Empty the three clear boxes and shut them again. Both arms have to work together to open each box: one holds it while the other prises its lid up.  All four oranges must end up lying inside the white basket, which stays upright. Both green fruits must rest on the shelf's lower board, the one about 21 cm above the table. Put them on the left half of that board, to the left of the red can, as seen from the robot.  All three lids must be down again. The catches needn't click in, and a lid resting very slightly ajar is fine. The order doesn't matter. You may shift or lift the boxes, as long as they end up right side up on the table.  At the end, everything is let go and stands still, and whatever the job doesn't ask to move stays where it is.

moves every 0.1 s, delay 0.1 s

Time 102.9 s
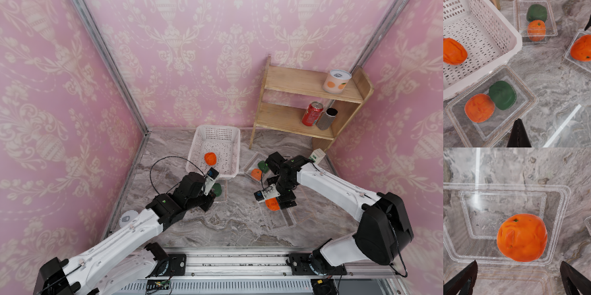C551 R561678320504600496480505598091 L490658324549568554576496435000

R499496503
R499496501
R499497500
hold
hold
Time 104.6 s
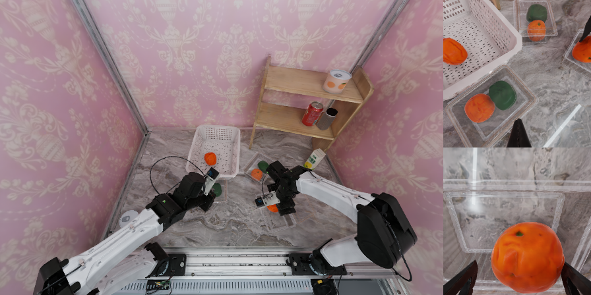C551 R563689317503600497480503598092 L490658324549568554576496435000

R496512500
R496512501
R496512501
R496513500
R496513500
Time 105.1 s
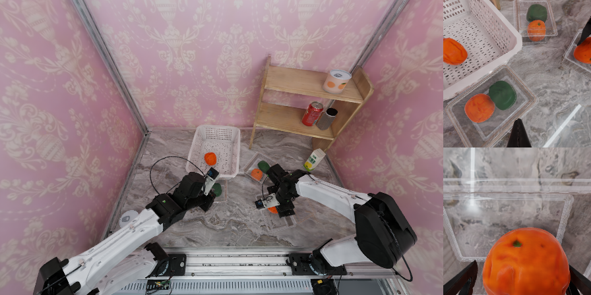C551 R563693317502600499481501598092 L490658324549568554576496435000

R497512499
R497509499
R497507499
R497505499498501499494
R498505498498501499494
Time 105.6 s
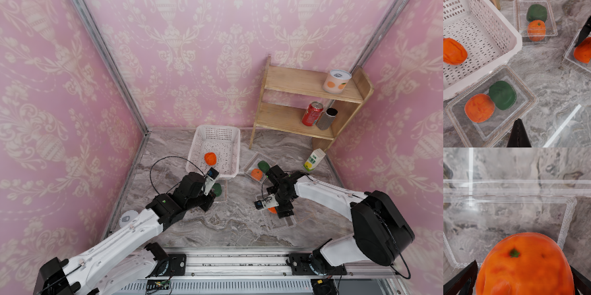C551 R563694317502600500481501598091 L490658324549568554576496435000

R498505497498500499489
R498504498498500499489
R498504498498500499489
R499502499499501500489
R499500500500500500489
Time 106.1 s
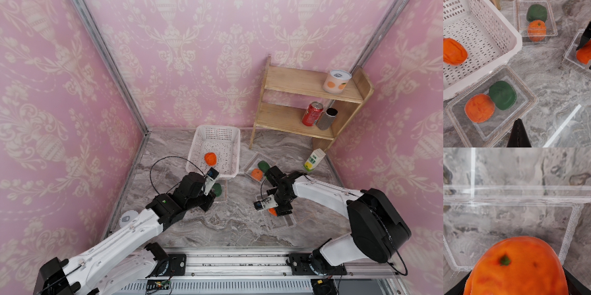C551 R563696317503600497481503598072 L490658324549568554576496435000

R499499500500500500489
R499499501500500500489
R499499500500500500489
R499499501500500500494
R499499501500500500494
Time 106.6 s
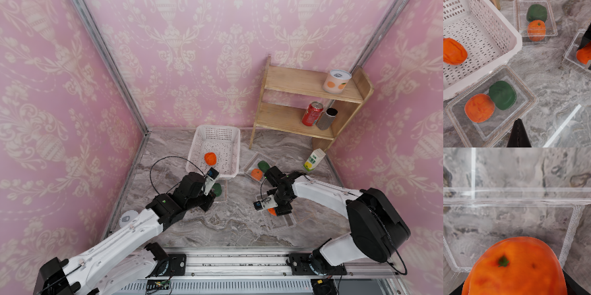C551 R563696317503600497481503598068 L490658324549568554576496435000

R499499501500500500494
R500499501500500500504
hold
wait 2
R501488500
R501476499
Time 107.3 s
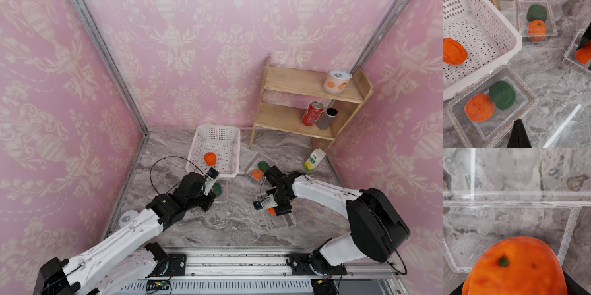C551 R562695317503600498481503598068 L490658324549568554576496435000

R501466499
R502460498
R503459496
R503459495500501500500
R499461499502503502500
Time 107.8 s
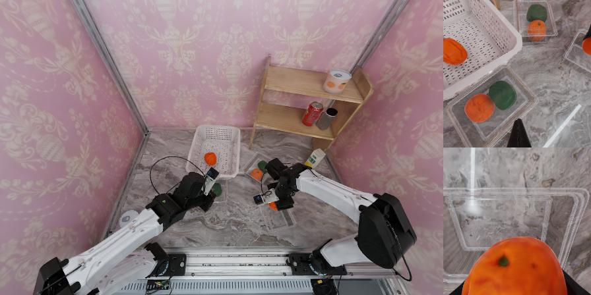C551 R561683319502600499481501598068 L490658324549568554576496435000

R494460504504506503500
R482459517508509506500
R471457527510512508500
R468465531510512508500
R469476531508511507500
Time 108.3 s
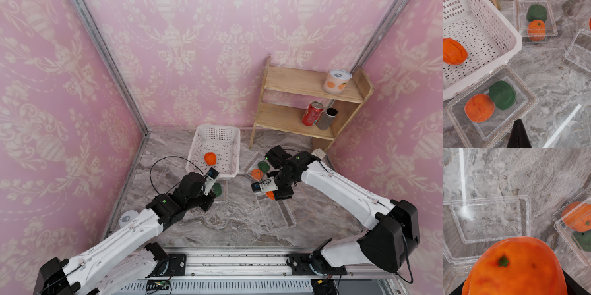C551 R554666327495599510489490599068 L490658324549568554576496435000

R472485529506511505500
R480490522505509504500
R478489525507508505500
R476489528509508505500
R469486535511509506500
